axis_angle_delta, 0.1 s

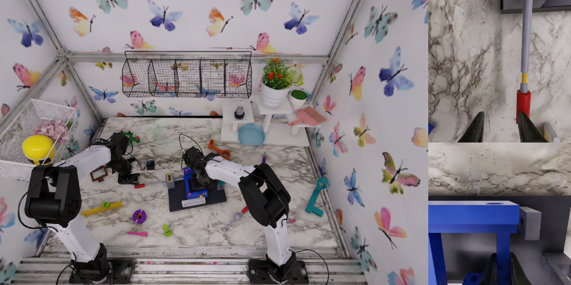R 323 -37 53, 25 6 -97, 20 -98 -1, 12. L 337 253 67, 9 -20 -97, -98 -18 -6, 41. Camera -125 -75 881, 63 -1 -77, 0 -100 1

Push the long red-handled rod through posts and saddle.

right position: 0.0 -0.2 -0.1; rotation: -0.69 0.56 0.46 0.3; gripper: 0.0
left position: -2.3 0.1 -0.9; rotation: 0.10 0.99 0.10 5.6; gripper: 4.1
